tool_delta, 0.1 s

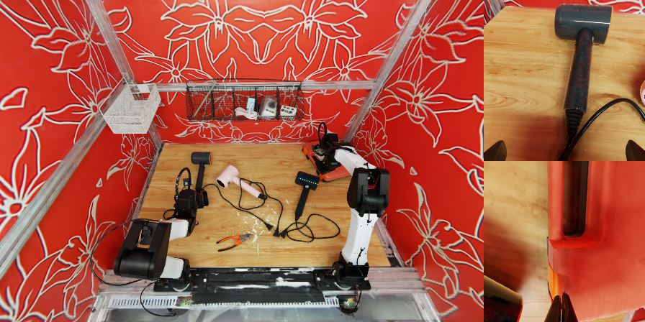R 419 799 616, 18 94 28, 93 -26 27, 0. L -237 804 485, -13 49 86, 99 0 15, 96. Camera 877, -1 76 65, 100 1 0

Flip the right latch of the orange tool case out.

R501496500500501501500
